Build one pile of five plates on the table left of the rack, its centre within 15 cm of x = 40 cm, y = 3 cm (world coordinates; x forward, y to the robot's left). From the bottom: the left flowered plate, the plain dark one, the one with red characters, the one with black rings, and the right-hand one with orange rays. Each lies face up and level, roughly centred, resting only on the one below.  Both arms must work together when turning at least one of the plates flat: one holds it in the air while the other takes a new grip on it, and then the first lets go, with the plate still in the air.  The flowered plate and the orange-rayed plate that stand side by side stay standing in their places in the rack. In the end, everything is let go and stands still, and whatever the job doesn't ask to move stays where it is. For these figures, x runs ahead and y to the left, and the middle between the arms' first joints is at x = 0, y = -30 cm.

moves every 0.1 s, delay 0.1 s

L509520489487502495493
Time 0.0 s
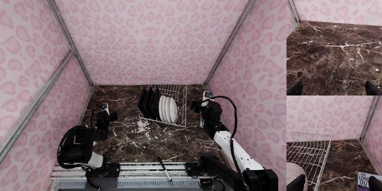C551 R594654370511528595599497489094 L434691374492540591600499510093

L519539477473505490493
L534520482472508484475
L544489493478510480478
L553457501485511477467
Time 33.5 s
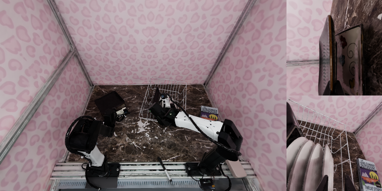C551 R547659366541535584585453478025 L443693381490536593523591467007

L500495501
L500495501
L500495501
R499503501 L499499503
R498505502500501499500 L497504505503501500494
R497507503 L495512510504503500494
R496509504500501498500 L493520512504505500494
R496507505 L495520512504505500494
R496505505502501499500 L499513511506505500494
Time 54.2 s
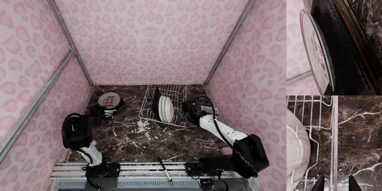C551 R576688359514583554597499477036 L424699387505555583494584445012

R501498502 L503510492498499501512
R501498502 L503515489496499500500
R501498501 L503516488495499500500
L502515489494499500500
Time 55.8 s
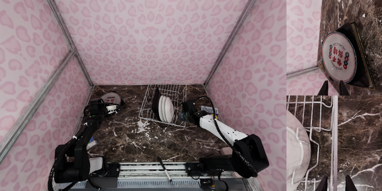C551 R576688359513583554597500477022 L443673374510565575525572435019

R500498501500500500488 L551485478469473476505
R500498501501500500493 L549482484472474479500
R500499500500500500488 L549481486474475481500
R500500500500500500491 L549479488476475482500
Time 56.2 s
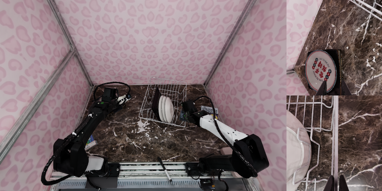C551 R576687359513583554597500477005 L466661374517576563553547429022

L551479487478475482500
L552478488478476483500
L553481489479476483500
L554483490480476484500
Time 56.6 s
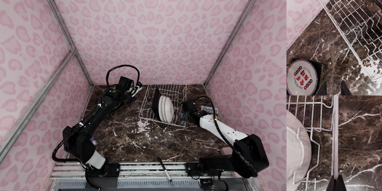C551 R576687359513583554597500477005 L488649376524579556572524435022

L556492490480476484500
L557497492479476485500
R500502500 L558507494479476485500
R500505500 L558515496479476486500
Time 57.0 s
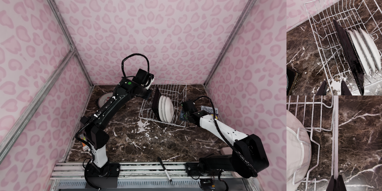C551 R576687359513583554597500477005 L517643377533580550587495451022

R500507500 L557528496479479488500
R500509500 L556536498480481489500
R500509500 L545540498482484492500
R500509500 L535540497484487494500
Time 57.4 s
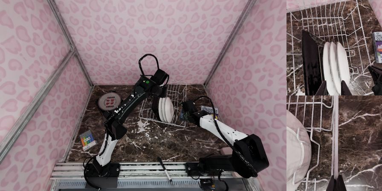C551 R576687359513583554597500477005 L537650379538580546591477465022

R500509500 L518530496488491497500
R500509500 L507520495491494500500
R500509500 L499511495494496501500
R500509500 L495507495496498502500
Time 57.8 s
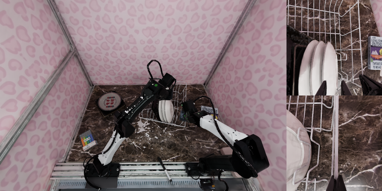C551 R576687359513583555597500477005 L544656380540581543592469475022

R500509500 L493510493495500504500
R500509500 L492507493496501505500
R500509500 L493501493497501504500
R500509499 L492505493497501504500
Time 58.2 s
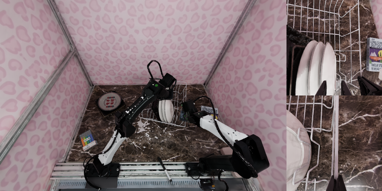C551 R576687359513583555597500477005 L544655380540580544591468476022

R500509500 L492514493495501506500
R500509500 L493514494495501505500
R500509499 L496498497
R500509499 L499496499
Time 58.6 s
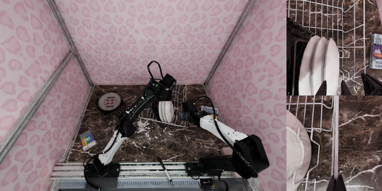C551 R576687359513583555597500477005 L542659378536584539593471477022

R500509499 L499498500
R500509499 L499498500
R500509499 L499498501
R500509499 L499498500
R500509500 L499498500
R500509499 L500498500
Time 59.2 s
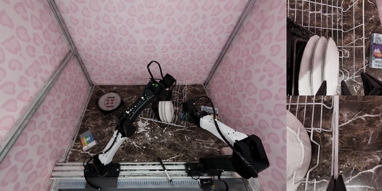C551 R576687359513583555597500477005 L542660378536585539593471477022

R500509499 L500495500
R500509499 L501493500
R500509500 L500493501
R500509499 L499495503
R500509500 L498497505
R500509499 L498498506502499498500
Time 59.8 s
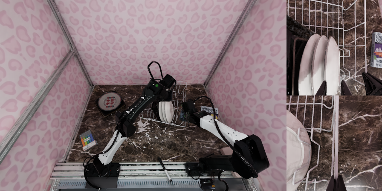C551 R576687359513582555597500477005 L542661378536585538593472476022

R500509499 L497501507502499498500
R500509499 L497502508503499498500
R500509499 L500501509503499497500
R500509499 L502502508503499497500
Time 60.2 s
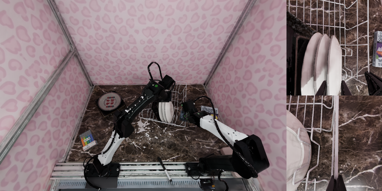C551 R576687359513582555597500477005 L541663378536585538593472476022

R500509499 L502503507503499497500
R500509499 L501507506502499498500
R500509499 L501507506502499498500
R500509499 L502505507503499498500
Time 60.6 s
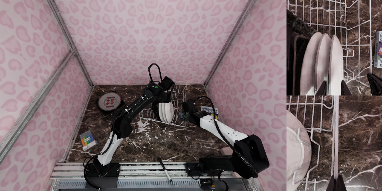C551 R576687359513582555597500477005 L541666378536585538593472476022

R500509499 L501504506503499498500
R500509499 L503503505502499498500
R500509499 L505502505502499498500
R500509500 L507502504502499498500
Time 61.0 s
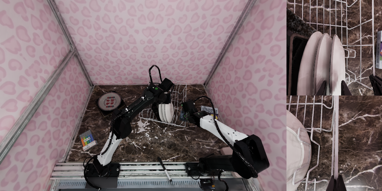C551 R576687359513582555597500477005 L542667379536585539593471476022

R500509499 L507505503
R500509500 L505506503
R500509499 L503507503
R500509499 L502507502
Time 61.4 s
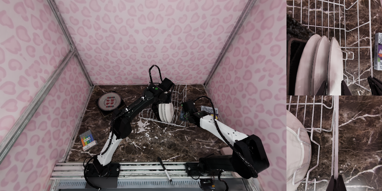C551 R576687359513582555597500477005 L542667379537584540592470476022

R500509499 L502506502
R500509499 L501507502
R500509499 L501506502
R500509499 L501506502
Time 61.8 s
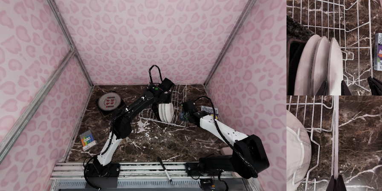C551 R576687359513582555597500477005 L542668380537584540592470476022

R500509499 L501504501
R500509500 L501503501
R500509499 L500504501
R500509499 L500504500
